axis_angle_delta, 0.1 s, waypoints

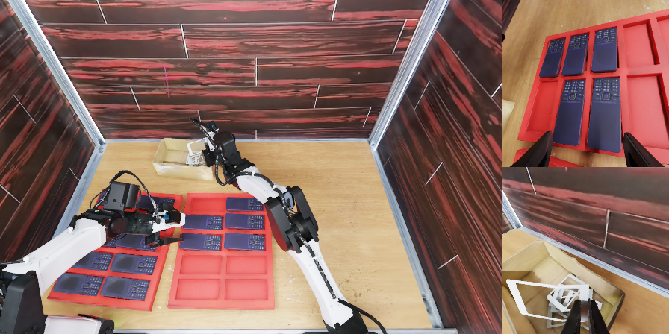R 600 80 137, 79 52 -33, 54 -84 -4, 6. L 282 136 126, 23 -74 -64, -96 -6 -28, 65. Camera -109 -79 879, 63 1 -77, 0 -100 -1

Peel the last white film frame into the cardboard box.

right position: 2.2 1.8 4.7; rotation: 0.37 -0.93 0.02 12.4; gripper: 0.0
left position: 0.0 0.0 0.0; rotation: -0.12 -0.23 0.96 0.1; gripper: 6.4
